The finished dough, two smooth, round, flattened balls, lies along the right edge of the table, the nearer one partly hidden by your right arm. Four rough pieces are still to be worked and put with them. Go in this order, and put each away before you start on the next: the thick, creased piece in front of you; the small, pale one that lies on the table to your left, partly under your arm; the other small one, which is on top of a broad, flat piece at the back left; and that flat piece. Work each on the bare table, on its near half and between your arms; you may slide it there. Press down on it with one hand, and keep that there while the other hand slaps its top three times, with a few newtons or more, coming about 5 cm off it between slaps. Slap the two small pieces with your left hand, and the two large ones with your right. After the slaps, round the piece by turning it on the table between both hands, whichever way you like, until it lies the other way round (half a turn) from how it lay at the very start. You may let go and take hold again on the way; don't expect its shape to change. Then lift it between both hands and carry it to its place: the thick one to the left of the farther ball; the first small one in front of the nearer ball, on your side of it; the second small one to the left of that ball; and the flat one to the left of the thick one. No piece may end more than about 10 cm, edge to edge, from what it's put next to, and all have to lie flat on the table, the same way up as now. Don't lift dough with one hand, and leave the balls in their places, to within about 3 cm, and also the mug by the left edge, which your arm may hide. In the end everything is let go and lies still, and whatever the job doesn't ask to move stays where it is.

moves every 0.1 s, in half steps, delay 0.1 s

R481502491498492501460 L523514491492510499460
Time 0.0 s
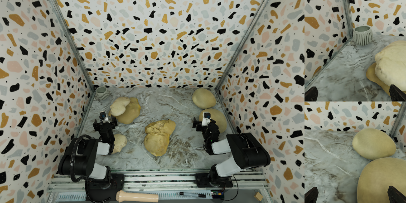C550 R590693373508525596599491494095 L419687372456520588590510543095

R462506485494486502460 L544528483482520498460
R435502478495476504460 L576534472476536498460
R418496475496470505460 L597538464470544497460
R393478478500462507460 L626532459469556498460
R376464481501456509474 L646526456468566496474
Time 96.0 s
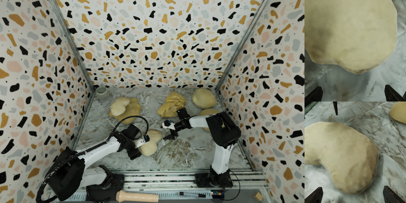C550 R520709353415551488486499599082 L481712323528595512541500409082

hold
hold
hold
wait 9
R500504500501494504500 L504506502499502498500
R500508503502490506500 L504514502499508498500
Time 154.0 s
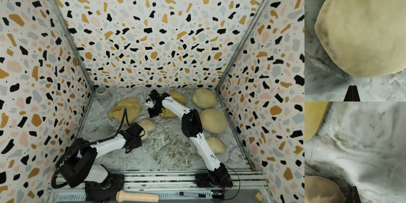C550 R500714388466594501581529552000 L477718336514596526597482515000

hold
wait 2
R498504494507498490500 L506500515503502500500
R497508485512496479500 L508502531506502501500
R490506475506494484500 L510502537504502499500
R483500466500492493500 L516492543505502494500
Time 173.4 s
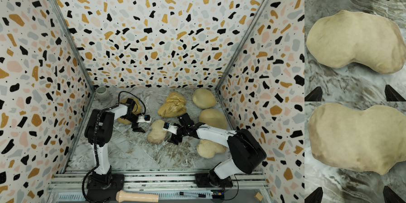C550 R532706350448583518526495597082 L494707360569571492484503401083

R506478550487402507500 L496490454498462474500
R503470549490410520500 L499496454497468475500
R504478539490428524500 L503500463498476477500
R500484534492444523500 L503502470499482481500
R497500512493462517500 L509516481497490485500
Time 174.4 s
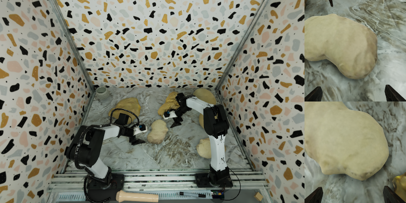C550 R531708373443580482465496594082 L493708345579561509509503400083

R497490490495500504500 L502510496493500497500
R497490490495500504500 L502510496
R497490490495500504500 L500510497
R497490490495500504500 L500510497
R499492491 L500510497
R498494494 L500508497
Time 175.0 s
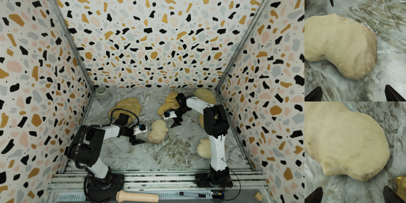C550 R531707373443580481465497594082 L493708345579561508509502400083

R499494496 L500504500
R500496497
hold
hold
hold
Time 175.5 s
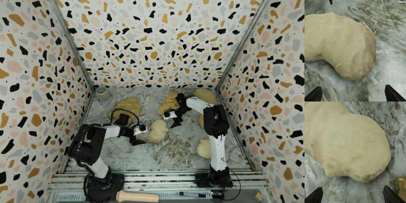C550 R531707372442579480465498594082 L493709344579560507508500400083

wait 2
R501496502
R500494503
R500494503
R500496503
R500496503
hold
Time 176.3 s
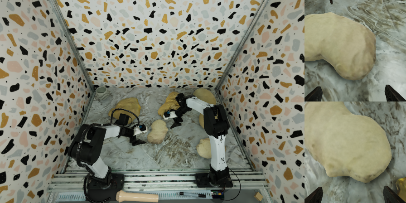C550 R531707372442579480465498594082 L493709344579560507508500400083

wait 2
R509506513507494483500 L509498506502508499500
R519510523514490465500 L520496510503514498500
R515522521515492469500 L519500516506514495500
R510544510509494479500 L517504513509514496500
R509564496503496483500 L510514503508512497500
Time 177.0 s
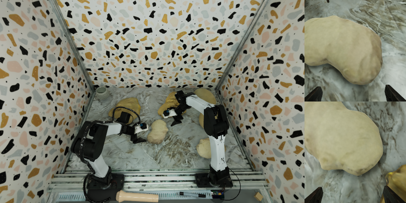C550 R532705375448584484463495593082 L495709347580560505505501400083

R509570499502496486500 L510518503506510498500
R506578498501496487500 L507522500504508499500
R506584498498496487500 L505524496503506500500
R507586493495496486500 L503522498503504500500
R510584490492498486500 L499522498502502503500
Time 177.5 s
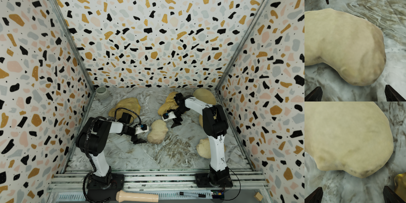C550 R532711374451586485461495592082 L495714347580560502503500400083

R498568484492498486500 L512520503503496510500
R484554482493498487500 L523520508500490517500
R479546481493498487500 L528530502498488524500
R482544481495498486500 L520538498495486528500
R487538482495498489500 L510534500496488522500
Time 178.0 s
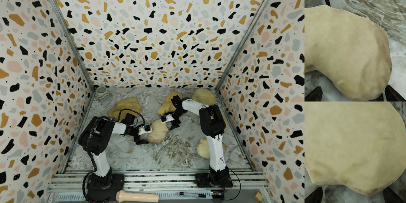C550 R529715372454587482459497591082 L499717347577564503504500400083

R489534481493498493500 L509526499499494516500
R479528464484496499500 L512508513507496507500
R470524448478494504500 L515496528515496504500
R460518428470492507500 L519484543523496501500
R449514409462488513500 L525474558533496498500
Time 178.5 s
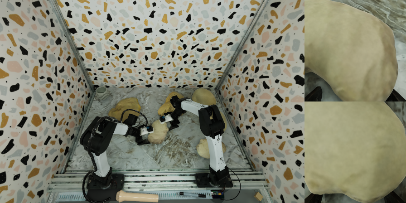C550 R528715372455588483460497592082 L501719348574567504506500400083

R450514410462488513500 L524474557532496499500
R454514412464488511500 L523474555530496498500
R455514414464488511500 L523474555530496498500
R455514414465488513500 L521474554529496496500
R455514414465488513500 L521474554529496496500
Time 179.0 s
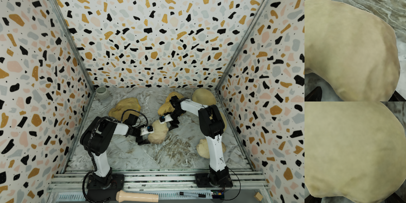C550 R528715371455588483461498592082 L501719348573568505506501400083

R455514414465488513500 L521474554529496496500
R455514414465488513500 L521474554529496496500
R455514414465488513500 L521474554529496496500
R479528446476494505500 L514484529516498498500
R502544479489498495500 L507494503503500500500
R508550477488500494500 L504498502501500502500
R514554475487500489500 L501500502500500503500
R498544457479498495500 L511484519509500499500
R484534440471496501500 L521468536520502493500
R468524422465492506500 L530450552528502487500
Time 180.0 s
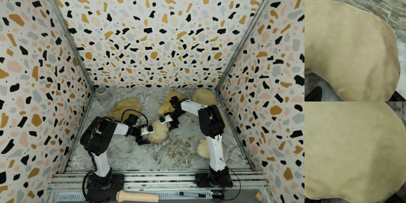C550 R528717372454587484461497592082 L501719348573568505506501400083

R455516404459490512500 L539432568539504482500
R457516406461490511500 L539432568539504482500
R459516409461490511500 L538434566539504482500
R459518409461488511500 L538434566539502482500
R459516409463488510500 L538434566539502482500
R459516409463488510500 L538434566539504482500
R459516409463488510500 L538434566539504482500
R459516409463488510500 L538434566539504482500
R459516409463488510500 L538434566539502482500
R451506405459488515495 L544422574544504478495
R442496399458488520495 L550408583548506475495
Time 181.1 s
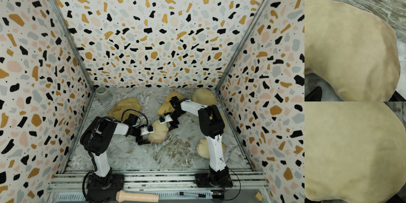C550 R528716371454587483462498592082 L501719348573568505506501400083

R437484402460488524495 L554394585553508471495
R431472407463488527495 L560378587557510466495
R426454411465488530495 L561370584556510465495
R420436417467488533495 L563362580555512463495
R422422413467488533495 L561350577553512464509
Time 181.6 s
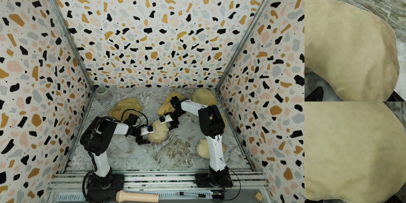C550 R528716372454587483462498593077 L501719348573568504506500400079

R421408411466488532495 L558338574553510464495
R421390414467486533495 L558322574555510463495
R419378418471486535495 L558312577556508462495
R418386424474486536495 L560314583558508461495
R416396428476486539495 L561318584562510460495
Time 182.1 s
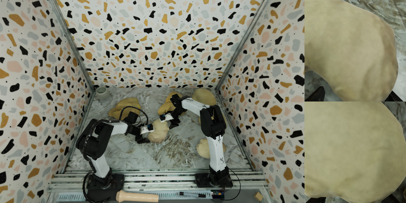C550 R529710371455587482463500593072 L501712346572569502505499400076

R416414428475486538495 L562336586562510460495
R415428426475486538509 L561348584561510461495
R413434424475486538500 L561354584560510459495
R412434426475484538500 L561354584562510460495
R412434426475484538500 L562356586564508459509
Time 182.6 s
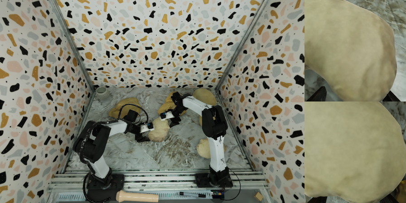C550 R529706371454587482464500593070 L501709346572569502505498400072

R412436426475484538500 L562356586564508459500
R412436426475484538500 L562356586564510459500
R412436426475484538500 L562356586564510459500
R412436426475484538500 L562356586564510459500
R433444428477484536500 L573364591561508458500
R454452430477484536500 L582372596561504458500
R470452428477486536500 L601366599563504454500
R483452426476486539500 L615360605565502453500
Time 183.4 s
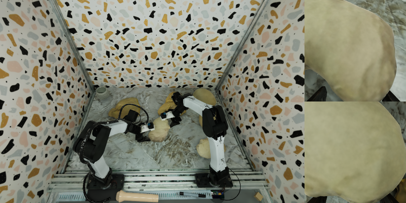C550 R531706371454587482463500593070 L502709346573569502505498400071

R498452425476486539500 L630354606565502450500
R507452424475486540500 L641346610567500446500
R527454421473490537500 L658342606565500443500
R545456416469492535500 L670338602563498440500
R553456427472492523500 L676336604563498440500
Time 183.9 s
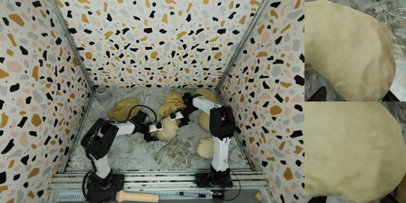C550 R547706371452586484465498594070 L518708347577564501502499400071

R555456443478492511500 L676336610560498439500
R541458448479492505500 L662336615559496442500
R531458448480492502500 L652334612558494441500
R512460442477490506500 L638332605557492442500
R500464436474492509500 L626330599555492443500
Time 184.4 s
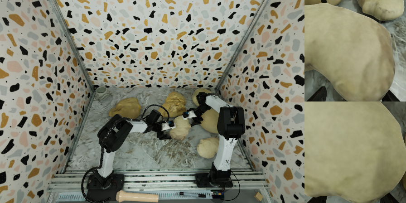C550 R568705374458590489469497595070 L539708351582558498498500400071

R484468433472492513500 L612326594556492445500
R471470432470492517500 L601322592558492443500
R456496428467492519500 L585340587557490446500
R445522424462492523500 L571360582557490449500
R438538421460492524500 L566372581557490449500
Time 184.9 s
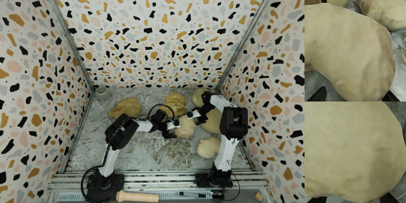C550 R576705375463593492470496595070 L547710353583556498497499400071

R434550419462492525500 L566380581557490449500
R438554421460492524500 L562392576554490451500
R443556421462492523500 L560400573552492453500
R450550427463492517500 L551416564544492461500
R462546434467492512500 L541436554535492470500
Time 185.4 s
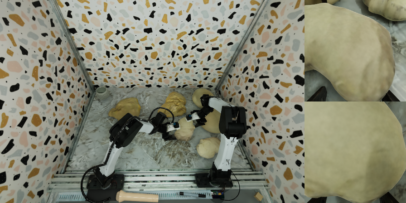C550 R577713376464593493470495595070 L548718353583556497497499400071

R474538447473494507500 L525462538524492482500
R487538458478494501500 L509496523511492495500
R504532482486498495500 L498494511505494496500
R521526505496500488500 L487494499498496501500
R524514500493502490500 L476486505498494501500
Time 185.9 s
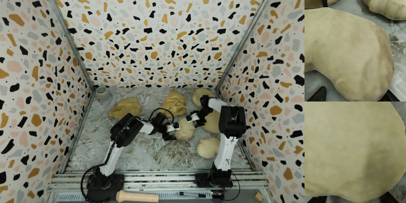C550 R578715376465594494469494595070 L548718353583555497497499400071

R527500493490504493500 L469480505498492501500
R524484492489504495500 L467470502498492501500
R524470492489506495500 L470458502498492501500
R517466493492504496500 L481446504502494499500
R511464495493504497500 L489438505505496496500
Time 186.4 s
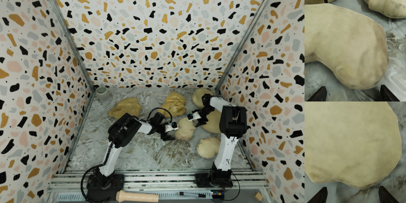C550 R580712377466594493471496596070 L545717353583556497499497400071

R504476492494502499500 L496452505508498497500
R499486496 L499468506508500497500
R499496496 L498478504506498498500
L499478506506498498500
L499478506506498498500
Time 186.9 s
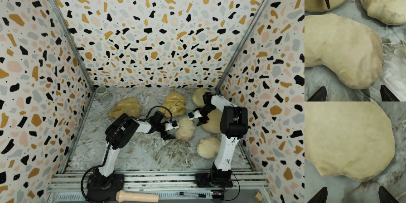C550 R580708376465594493471497596070 L544713353583555498499497400071

L499478506506498498500
L499478506508498497500
R502504499 L499478506508498497500
R503506498 L499478506506498498500
R502506499 L499482506506498498500
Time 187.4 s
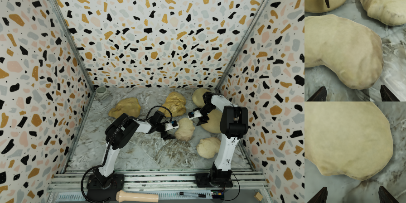C550 R580707377465594492472497596070 L545712353583555498499498400071

R502506499 L498490504
R502506499 L497502502
R502506499 L497508502
R502506499 L500504503
R502506499
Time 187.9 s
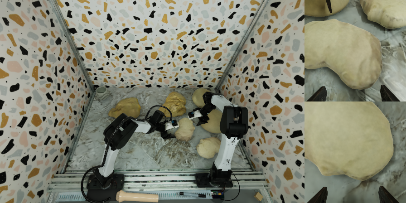C550 R580707376465594492472498596070 L544710353584554500500499400071

R502506499
R502506499
R502504499
R502506499
R502504499
R502504499
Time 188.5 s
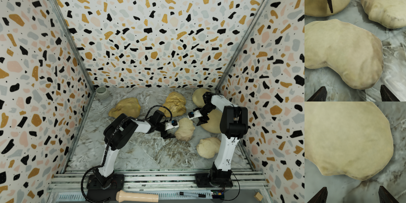C550 R580707376466594492472498596070 L544710353584554500500500400071

R502504499
R502504499
hold
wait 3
R501480502500506500460 L484490499498502501460
R502460503499514498460 L469478498497502502460
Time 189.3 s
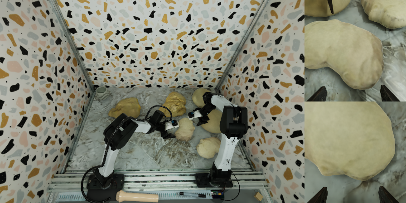C550 R580708376466594492472498596060 L544710353584554500500500400062

R479446515502522496460 L437468511497498502460
R457434526505528494470 L410458523498494501469
R423432543515532497479 L380462542497488500478
R395428556523536498500 L363474552496486501500
R382440555528540502500 L353488556493484500500
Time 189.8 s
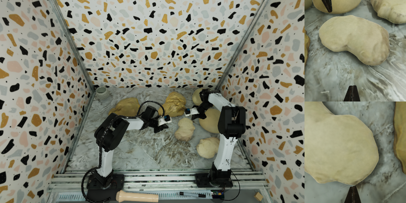C550 R573703379468595495484500599000 L530704361583555508508503400000

R379454555529544506500 L352498555493484500500
R378464553529544513500 L355504555492484499500
R377472552530544518500 L360506559490484497500
R378486553526544523500 L362502558489484495500
R377492555526544526500 L364496561491482494500
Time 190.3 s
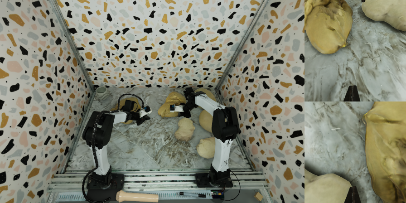C550 R549702384467594509503491600000 L498703379580556524526504404000

R378492556525544531500 L366498560490484493500
R379496555522542534500 L365502556487484492500
R379498555520542538500 L365502556487486489500
R379502555516542540500 L367500554487486489500
R377498555516542545500 L368504553488488487500
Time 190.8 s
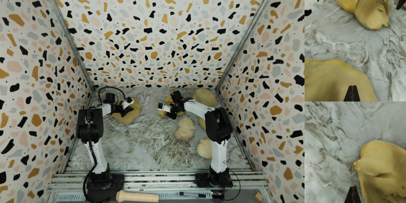C550 R527706388459588524527486595000 L466700398574554539543506410000

R372492558513544549500 L371508554489490485500
R359478565515544558500 L372524555492494486500
R349464572515544565500 L374538554495496486500
R352466568514540567500 L391560547496500488500
R355462565511536566500 L409576538496502488500
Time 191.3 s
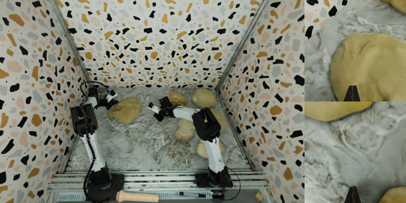C550 R504714392447578534551496586000 L435702416570552550553509416000

R376468557511528556500 L446582521496504488500
R397472549512520548500 L474580512496506488500
R430484536512510531500 L504566495493506487500
R454496526510504520500 L516552491493506487500
R476494518508502511500 L516524488493504487500
